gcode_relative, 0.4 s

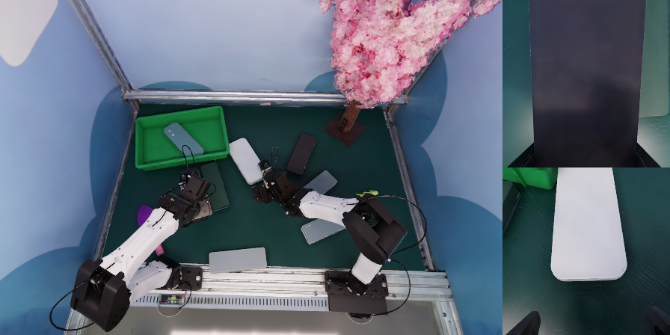R 333 -4 57, 61 36 -71, 50 -86 0, 92. L 219 238 94, 37 7 -93, 30 -95 4, 68. Camera -88 38 989, 46 1 -89, 3 -100 0

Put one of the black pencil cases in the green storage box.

T2 G91 G1 X47.7 Y33.3 Z6.8 A0.4 B0.0 C1.8 S27.0
